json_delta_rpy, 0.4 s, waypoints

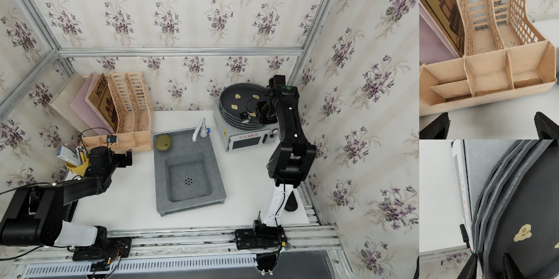R 441 -350 224, 40 8 -91, 90 15 41, 25. L 385 292 107, 89 1 -45, -4 -99 -10, 88. Camera -151 -71 844, 62 -6 -78, -7 -100 2

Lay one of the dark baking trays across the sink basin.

{"right": {"position": {"x": 0.8, "y": 0.3, "z": 6.4}, "rotation": {"roll": -0.4, "pitch": -0.4, "yaw": 0.2}, "grip": 0.00}, "left": {"position": {"x": 0.0, "y": 0.0, "z": 0.1}}}
